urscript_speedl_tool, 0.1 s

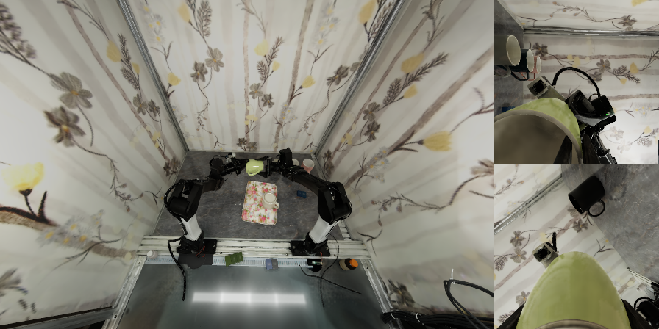R 72 649 544, -92 29 27, 6 78 -63, 77. L 11 619 552, 91 -8 40, -10 -100 1, 7. Camera 877, 1 76 65, 100 -2 0

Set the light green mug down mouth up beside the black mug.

speedl(in_tool([-0.010, -0.007, 0.002, -0.01, -0.07, 0.21]), a=5) # right
rq_move(153) # right
speedl(in_tool([0.002, 0.008, 0.001, -0.02, 0.01, 0.03]), a=5) # left
rq_move(255) # left
